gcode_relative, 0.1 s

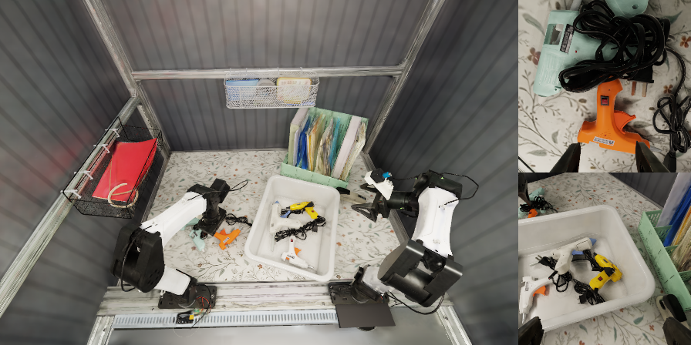R 240 -304 267, 49 69 -53, 82 -58 0, 93. L 226 222 93, 5 9 -99, 88 -47 0, 48. Camera -150 33 875, 64 0 -77, -2 -100 -2

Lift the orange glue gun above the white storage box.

T2 G91 G1 X-0.6 Y1.2 Z-13.8 A0.1 B0.2 C-0.1 S46.8
